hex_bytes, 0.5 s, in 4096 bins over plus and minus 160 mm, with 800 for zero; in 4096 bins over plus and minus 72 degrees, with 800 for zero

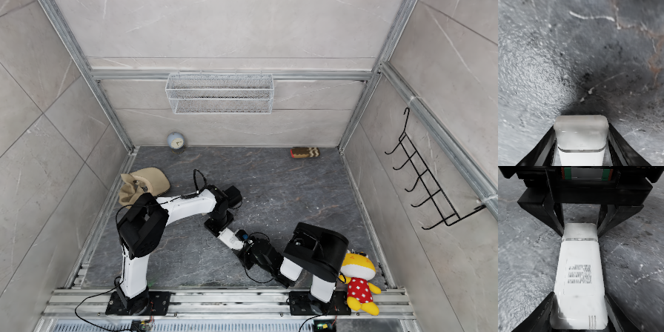R -34 878 321, -68 50 54, 63 2 78, 53. L -113 870 386, -6 100 0, 63 4 78, 53. Camera 893, 1 77 64, 100 -1 0

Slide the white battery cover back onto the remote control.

8028027FF7FE7FD7FE9307768117F57FA79F7FC82E
